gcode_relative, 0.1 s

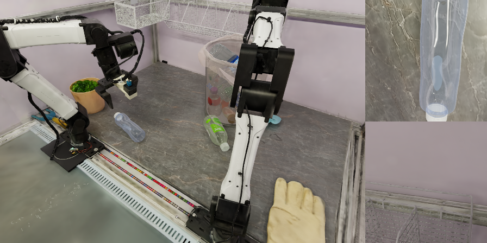R 581 -122 458, 95 29 8, 29 -96 0, 27. L 153 206 154, 8 -12 -99, -98 19 -10, 91. Camera -255 -355 577, 63 45 -63, 58 -82 0

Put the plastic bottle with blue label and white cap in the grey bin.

T1 G91 G1 X0.4 Y0.3 Z-1.0 A-0.2 B0.2 C-0.3 S65.7
T2 G91 G1 X1.2 Y-0.5 Z1.5 A-0.2 B-0.1 C0.0 S92.4
